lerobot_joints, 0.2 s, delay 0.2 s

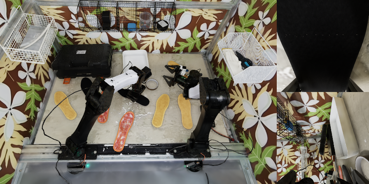R joints -4 117 46 64 -52 90, 459 -195 119, 65 76 -7, -11 0 -99, 84. L joints -44 136 112 -66 1 -100, 337 -8 13, 0 0 -100, 84 -54 0, 67. Camera -147 8 871, 52 -3 -85, -2 -100 2
{"right_j1.pos": -4.0, "right_j2.pos": 116.9, "right_j3.pos": 46.3, "right_j4.pos": 64.2, "right_j5.pos": -52.0, "right_j6.pos": 89.8, "right_grip.pos": 94, "left_j1.pos": -43.6, "left_j2.pos": 136.0, "left_j3.pos": 112.2, "left_j4.pos": -66.0, "left_j5.pos": 0.5, "left_j6.pos": -100.4, "left_grip.pos": 75}

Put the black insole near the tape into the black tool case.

{"right_j1.pos": -4.0, "right_j2.pos": 116.9, "right_j3.pos": 46.3, "right_j4.pos": 64.2, "right_j5.pos": -52.0, "right_j6.pos": 89.8, "right_grip.pos": 95, "left_j1.pos": -43.7, "left_j2.pos": 135.6, "left_j3.pos": 117.4, "left_j4.pos": -72.3, "left_j5.pos": 0.6, "left_j6.pos": -100.4, "left_grip.pos": 72}
